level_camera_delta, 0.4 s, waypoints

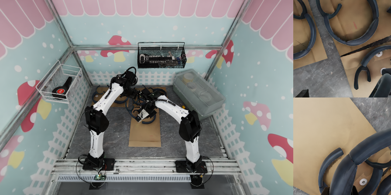R -2 772 447, -27 96 1, -70 -20 69, 20. L -113 710 589, 9 92 37, 95 4 -32, 70. Camera 914, 1 78 63, 100 -1 0

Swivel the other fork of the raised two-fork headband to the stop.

R501499492498497499480 L484464472507495500501
